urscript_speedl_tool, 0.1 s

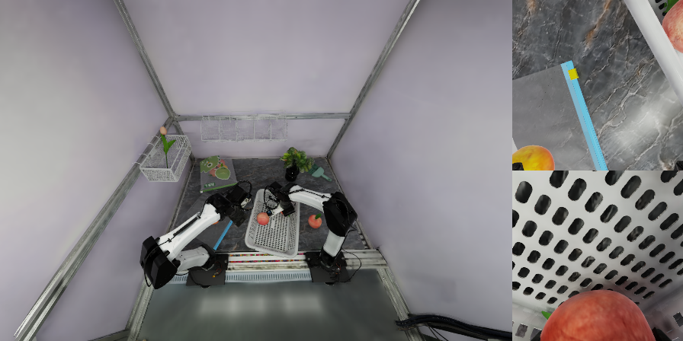R 181 834 381, 15 98 9, -42 -2 91, 66. L -100 728 312, 8 95 29, 71 15 -69, 90. Camera 884, 0 77 64, 100 0 0

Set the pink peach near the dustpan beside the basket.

speedl(in_tool([-0.014, 0.013, -0.127, 0.00, 0.00, 0.00]), a=5) # right
rq_move(108) # right
speedl(in_tool([0.000, 0.000, 0.000, 0.00, 0.00, 0.00]), a=5) # left
rq_move(0) # left
